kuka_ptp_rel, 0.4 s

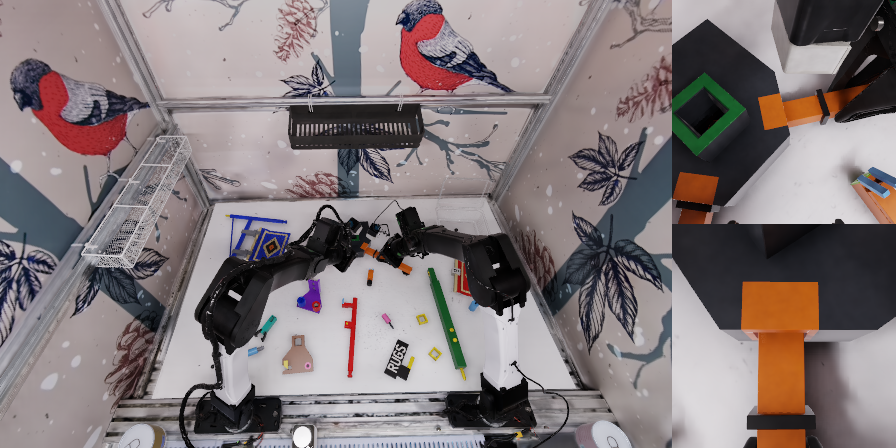R joints 19 124 83 -22 -21 -35, 452 -90 22, 29 48 -83, 85 -53 -1, 18. L joints -31 109 68 -2 11 10, 418 19 100, 53 -52 -67, -71 -70 -1, 35. Camera -126 65 876, 65 -1 -76, -2 -100 -1

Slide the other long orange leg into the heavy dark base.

R: PTP_REL {A1 0.05, A2 -0.10, A3 -0.17, A4 0.08, A5 0.02, A6 0.05}
R: GRIP(0.0)
L: GRIP(36.2)
